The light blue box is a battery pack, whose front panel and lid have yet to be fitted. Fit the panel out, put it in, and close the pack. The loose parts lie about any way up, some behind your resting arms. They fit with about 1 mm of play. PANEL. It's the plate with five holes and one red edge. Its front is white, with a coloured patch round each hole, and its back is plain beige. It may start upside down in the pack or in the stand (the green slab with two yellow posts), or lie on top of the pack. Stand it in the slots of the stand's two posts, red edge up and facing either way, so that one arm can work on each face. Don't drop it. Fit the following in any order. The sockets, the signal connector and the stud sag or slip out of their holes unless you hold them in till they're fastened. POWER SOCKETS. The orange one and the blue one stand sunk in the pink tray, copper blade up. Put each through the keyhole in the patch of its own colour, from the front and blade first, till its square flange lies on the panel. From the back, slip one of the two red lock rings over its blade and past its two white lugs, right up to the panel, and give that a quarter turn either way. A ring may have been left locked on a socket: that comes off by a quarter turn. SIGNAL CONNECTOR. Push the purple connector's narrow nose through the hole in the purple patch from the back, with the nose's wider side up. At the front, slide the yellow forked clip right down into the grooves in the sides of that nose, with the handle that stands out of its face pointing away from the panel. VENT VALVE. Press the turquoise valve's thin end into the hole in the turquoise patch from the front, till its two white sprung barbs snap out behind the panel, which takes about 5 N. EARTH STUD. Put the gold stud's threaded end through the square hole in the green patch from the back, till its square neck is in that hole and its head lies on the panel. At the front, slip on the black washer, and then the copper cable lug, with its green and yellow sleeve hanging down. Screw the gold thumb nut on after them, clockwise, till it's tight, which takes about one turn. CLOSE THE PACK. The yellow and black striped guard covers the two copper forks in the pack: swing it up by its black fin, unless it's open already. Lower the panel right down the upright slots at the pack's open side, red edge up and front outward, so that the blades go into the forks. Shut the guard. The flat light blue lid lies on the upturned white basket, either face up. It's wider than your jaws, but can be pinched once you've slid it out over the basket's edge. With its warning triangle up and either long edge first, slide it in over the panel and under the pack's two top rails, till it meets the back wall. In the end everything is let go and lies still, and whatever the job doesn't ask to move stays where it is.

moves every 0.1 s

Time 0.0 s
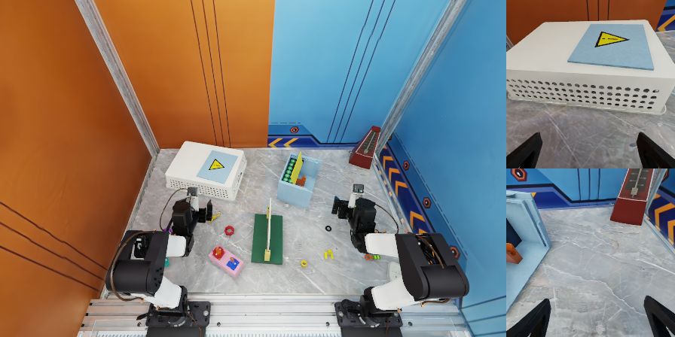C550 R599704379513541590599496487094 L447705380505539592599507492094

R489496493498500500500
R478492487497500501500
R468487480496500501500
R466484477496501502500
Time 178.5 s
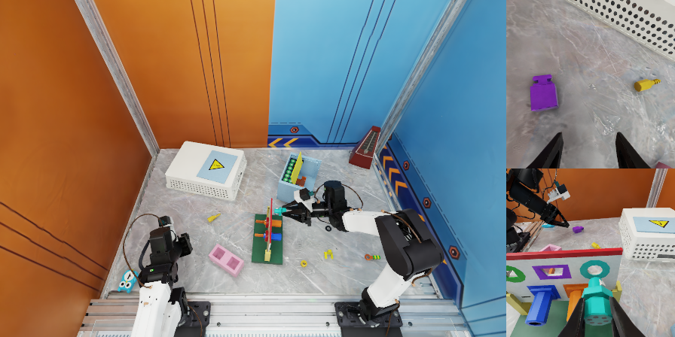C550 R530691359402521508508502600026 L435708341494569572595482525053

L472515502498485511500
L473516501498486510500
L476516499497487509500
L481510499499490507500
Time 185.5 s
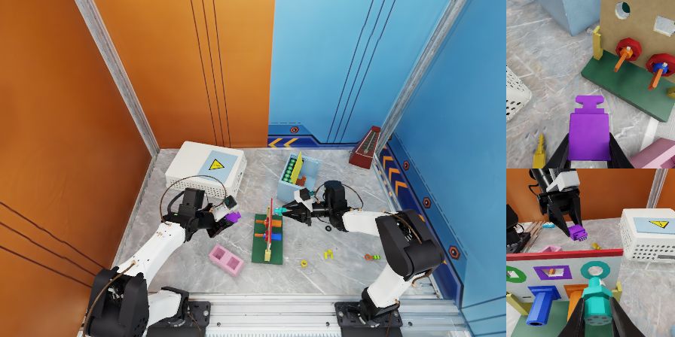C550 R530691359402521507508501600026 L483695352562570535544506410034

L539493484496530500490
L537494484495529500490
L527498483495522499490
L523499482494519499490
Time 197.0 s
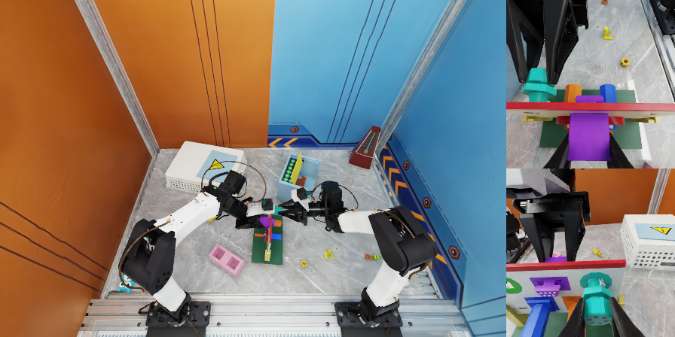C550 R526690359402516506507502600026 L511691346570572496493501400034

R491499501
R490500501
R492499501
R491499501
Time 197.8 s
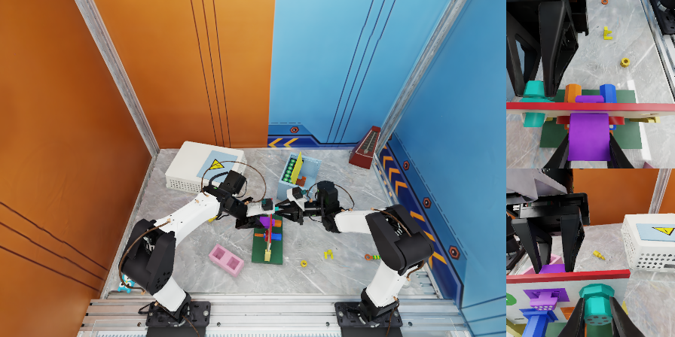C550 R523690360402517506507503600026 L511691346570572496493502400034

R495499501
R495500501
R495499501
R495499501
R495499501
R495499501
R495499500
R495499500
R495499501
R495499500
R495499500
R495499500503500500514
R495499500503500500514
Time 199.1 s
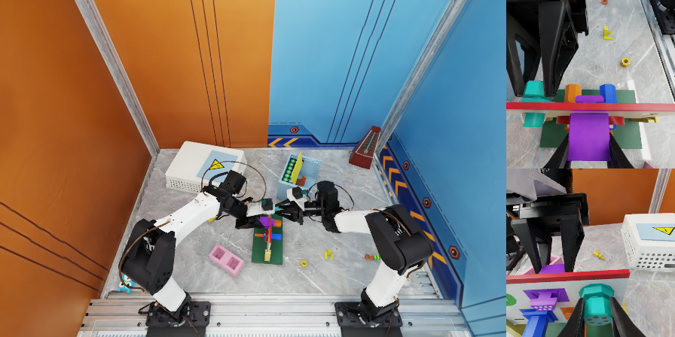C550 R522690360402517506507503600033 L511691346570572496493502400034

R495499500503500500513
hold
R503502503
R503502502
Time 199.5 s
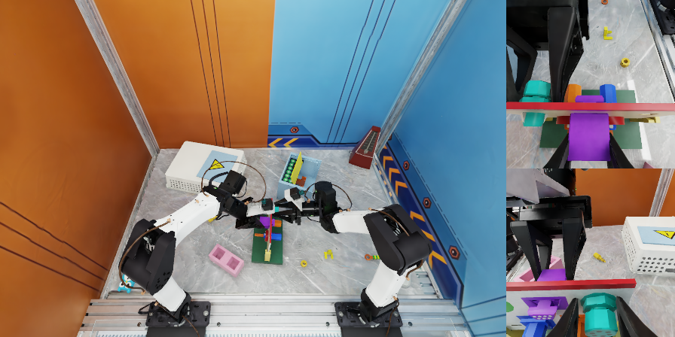C550 R520690359402516506507501600039 L511691346570572496493502400034

R512501501
R520500499
R527499497
R530498492
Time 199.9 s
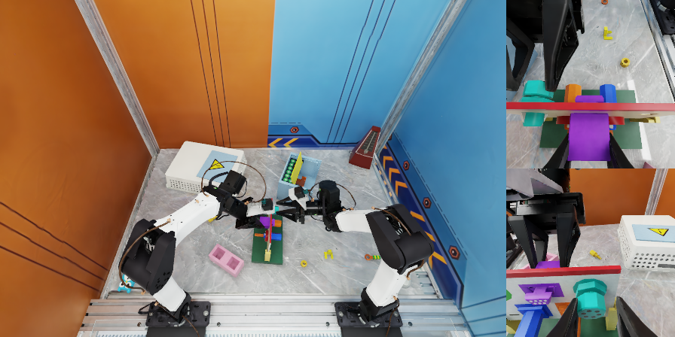C550 R525690361402516508508501600039 L512691346570572496493502400034

R525499488496500497500
R520501486493503495500
R516505481488506491500
R517511480485509488500
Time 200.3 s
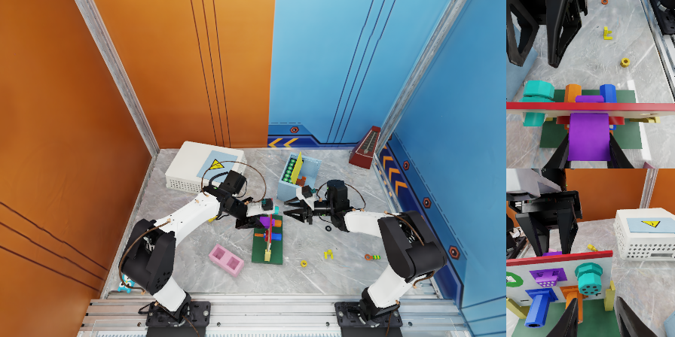C550 R532689360403521512514505599039 L512691346570572496493502400034

R520514481482512486500
R521518481481514484500
R522521480479515484490
R523522481479515483490
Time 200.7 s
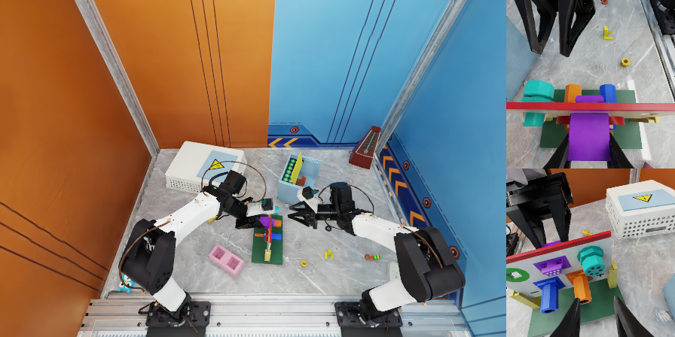C550 R535691357408534519525513596035 L512691346570572496493502400034

R524522480478515483494
R524522480477516483500
R524519480478516484500
R524516481479516484500
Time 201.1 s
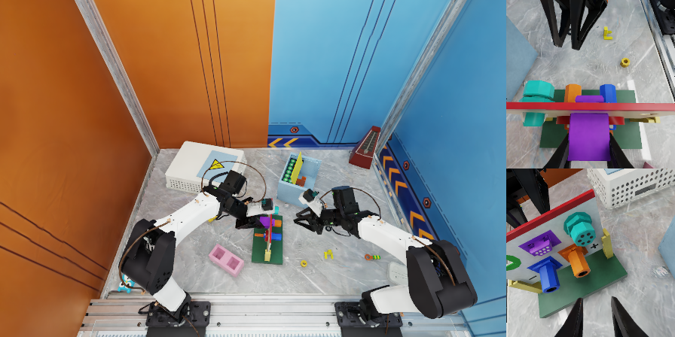C550 R543696353420554525544525586030 L512691346570572496493502400034

R524514482479517484500
R523512483480517484500
R522511482481516485500
R522511481481516485500
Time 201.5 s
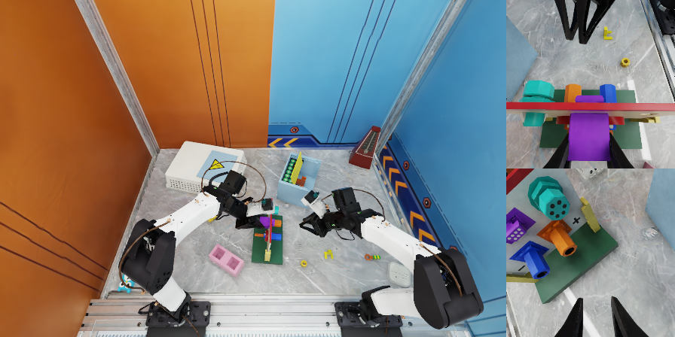C550 R548700350432568526559530575030 L512691346570572496493502400034

R523510480481516485500
R523509480481516485500
R523508480481516484500
R523508479481516484500
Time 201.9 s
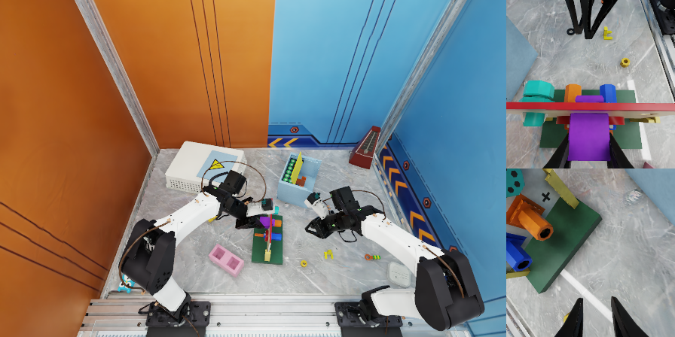C550 R554703347447581523574532559030 L512691346570572496493502400034

R523509479481516484500
R524512478480516484500
R524514477479517484500
R524514476479517484500
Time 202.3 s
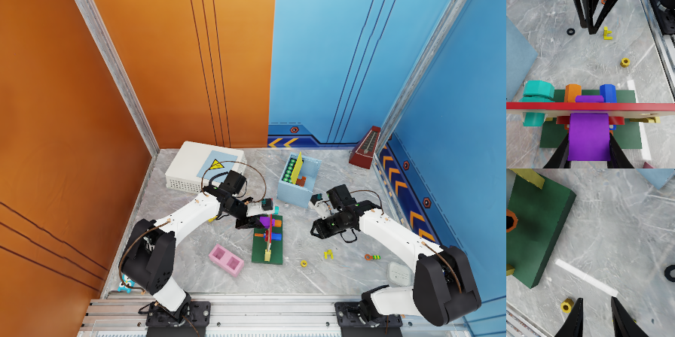C550 R559705344462591517586528543030 L512691346570572496493502400034

R524512476479516484500
R524511476480516483500
R524510476480516483500
R524509475481516484500
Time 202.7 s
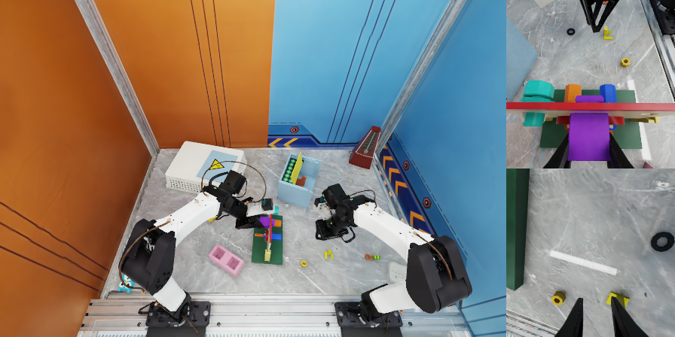C550 R565709341478597506595520525030 L512691346570572496493502400034

R519506478484512487500
R518504479486511489500
R516503480487509490500
R515503481487509490500
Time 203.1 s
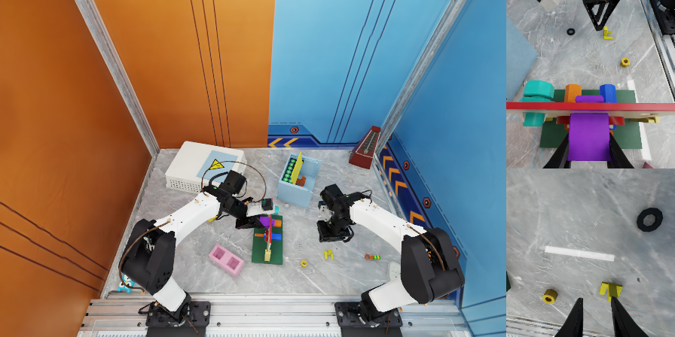C550 R569711339488599497599512511030 L512691346570572496493502400034

R515502482488508491500
R514502482488508491500
R514501481488508491500
R514501482488508491500
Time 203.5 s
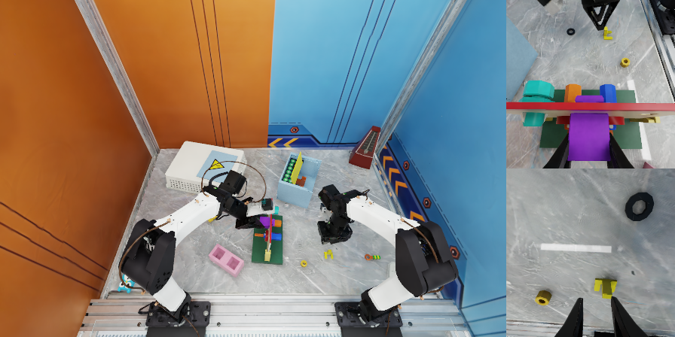C550 R571713337494599490600506504030 L512691346570572496493502400034

R513500483490506493500
R510498484492504495500
R508496485493502496500
R507496486494502496500
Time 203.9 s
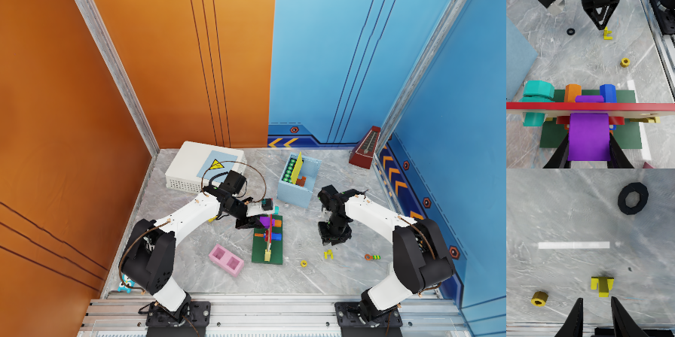C550 R572713336497599487600503501030 L512692346570572496493502400034

R507496486494501497500
R507497486494501497500
R506497488495501498500
R504498491496501498500
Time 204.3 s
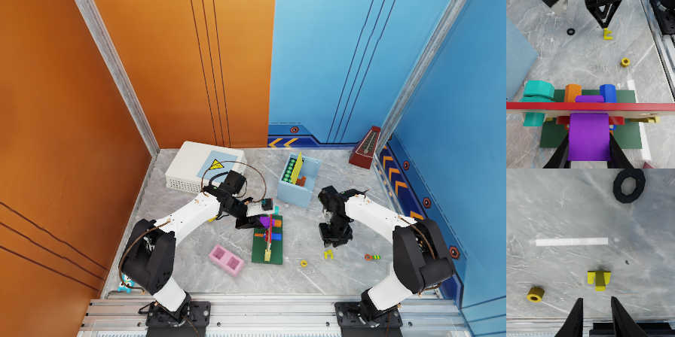C550 R573713334498599484600502501030 L512692346570572496493502400034

R503498495
R501499497
hold
hold
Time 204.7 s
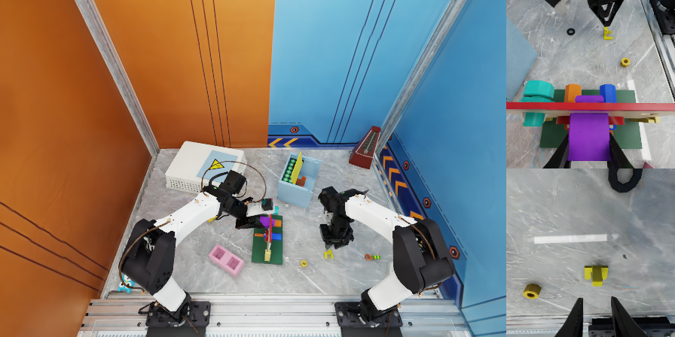C550 R573712333500598481600500500030 L512692346570572496493502400034

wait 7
R500509501501503501500
R501519500501506501500
R502523498500506501500
R501524496499505501500
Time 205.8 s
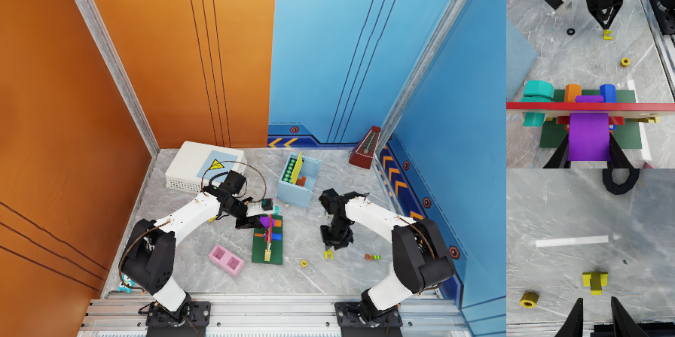C550 R574716333499599483600500496030 L512692346570572496493501400034

R500521498499503501500
R499519498
R499517497
R499515496
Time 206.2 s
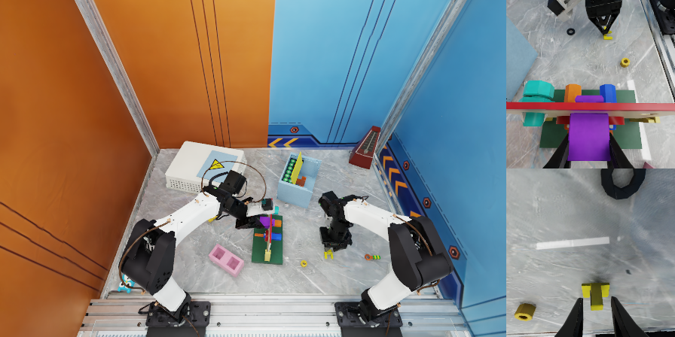C550 R574719333499599484600500494030 L512692346570572496493501400034

R500512496
R500509495
R500508495
R500508494
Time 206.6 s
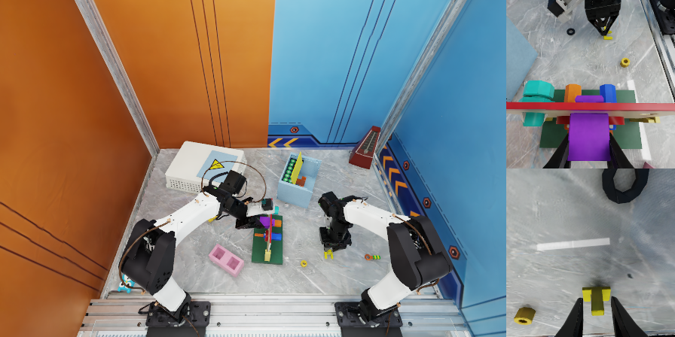C550 R574720333498599484600501494030 L512692346570572496493501400034

R500508494
R500506494
R499503497499501501470
R499501499500500501470
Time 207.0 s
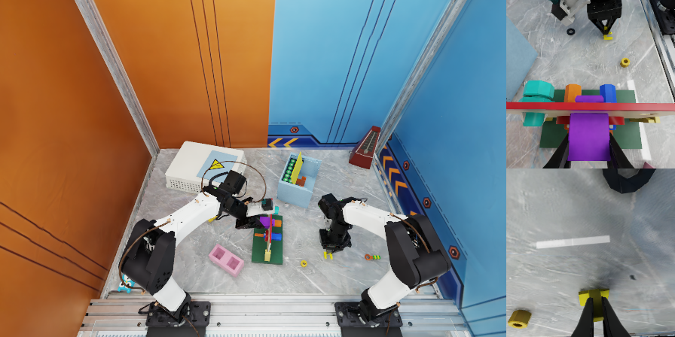C550 R574722332498598482600501494011 L512692346570572496493501400034

R500501500500500500489
R501502499500500499489
R501502499500500499489
R501489499
R501476499
R498464500503497502490
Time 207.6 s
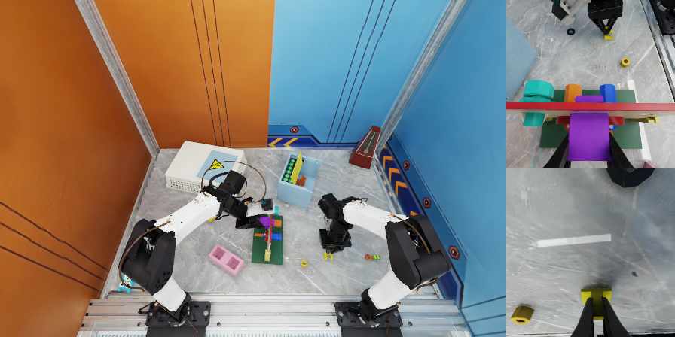C550 R574720331497598481600501493011 L512692346570572496493501400034

R494454504506495504490
R488458506512491509490
R484467505514487512490
R481475503515484514490
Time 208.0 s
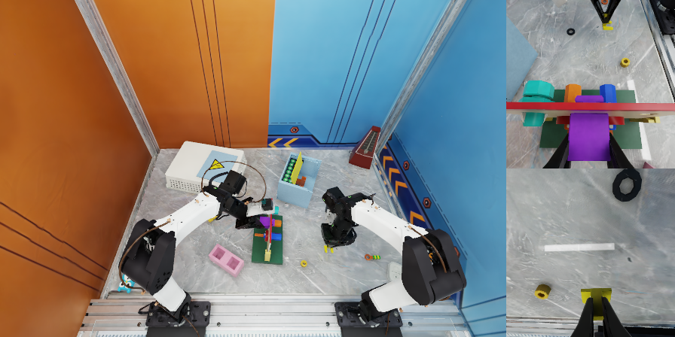C550 R572710334491599492600509499011 L512692346570572496493501400034

R478480504516482515490
R475481507517481516490
R473480510519481517490
R472479512520481517490
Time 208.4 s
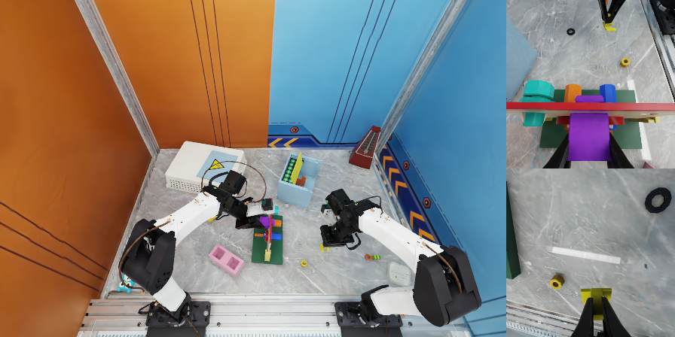C550 R567707333479598503597520515011 L512692346570572496493501400034

R471478512521481517490
R471477513522480518490
R470476513522480518490
R470475513523480519490
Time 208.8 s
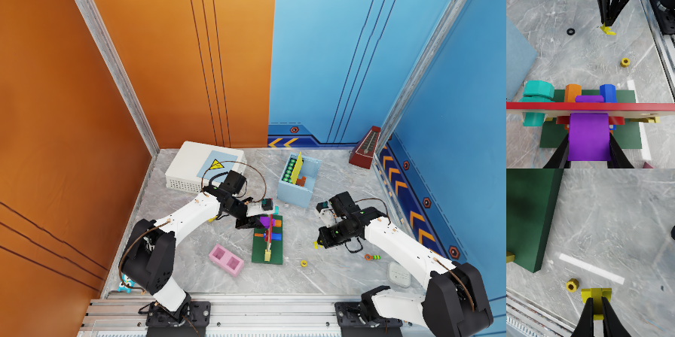C550 R561704335464592513589530533011 L512692346570572496493501400034

R470474514523480519490
R470473513524480519490
R469471514524481519490
R469470514525481519490
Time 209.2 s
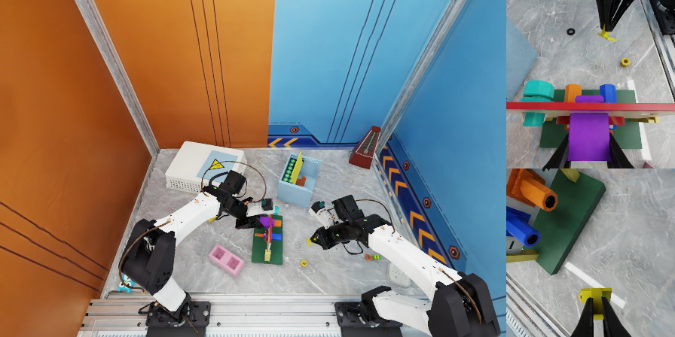C550 R555702336448583520578536552011 L512692346570572496493502400034

R469468515525481520490
R470467514526480520490
R470466514526480520490
R471465513527480520490
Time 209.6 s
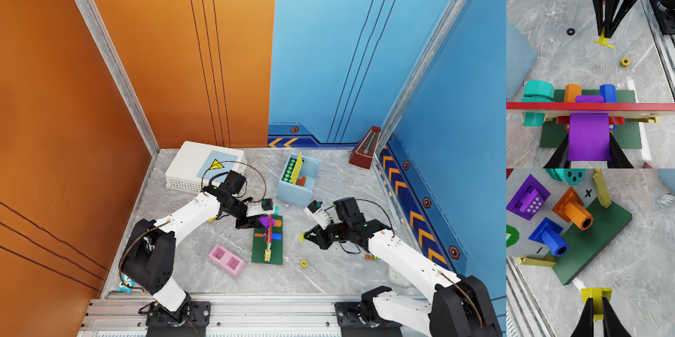C550 R548699338433571523563537568011 L512692346570572496493502400034

R471463513527480521490
R471463512527480521490
R471463512527480521490
R471465511527480520490
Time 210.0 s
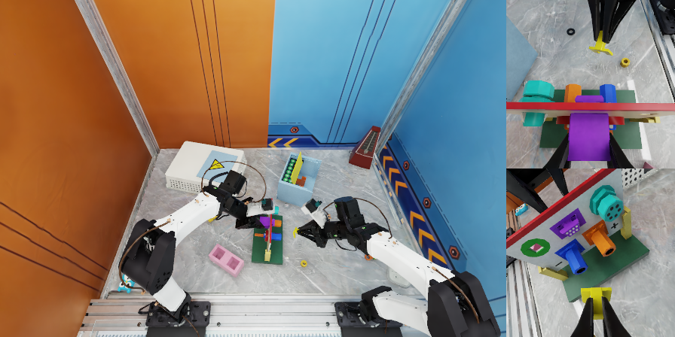C550 R542695341419554523546533583011 L512692346570572496493502400034

R472465510527481520490
R473464509527481520490
R473463508528480520490
R474462508528480520490
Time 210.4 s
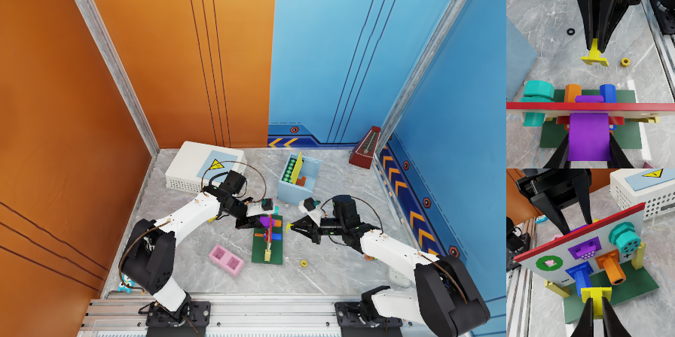C550 R535691344409537519529525592011 L512692346570572496493502400034

R474462506528480521490
R477463504527482519490
R479464501525483517490
R485468498520487513490
